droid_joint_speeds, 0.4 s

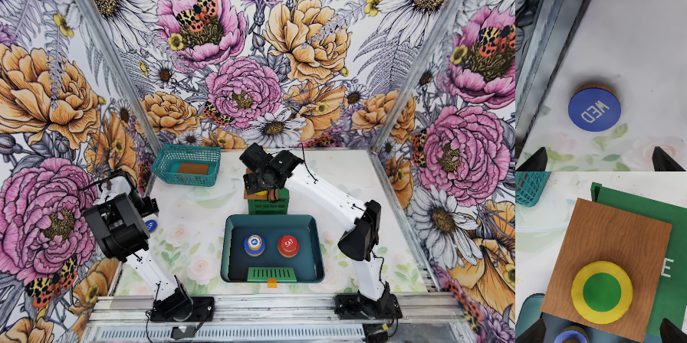R joints 50 119 126 -71 18 31, 350 35 241, 50 12 -86, 24 -97 1, 88. L joints 33 112 83 -61 -1 3, 306 501 73, 0 1 -100, 49 -87 -1, 82. Camera -133 47 886, 64 1 -77, -1 -100 -2

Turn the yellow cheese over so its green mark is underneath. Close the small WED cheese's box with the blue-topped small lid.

[-0.02, 0.02, -0.17, 0.19, -0.01, -0.02, 0.06, 0.03, 0.09, -0.13, 0.22, 0.00, 0.03, 0.12]
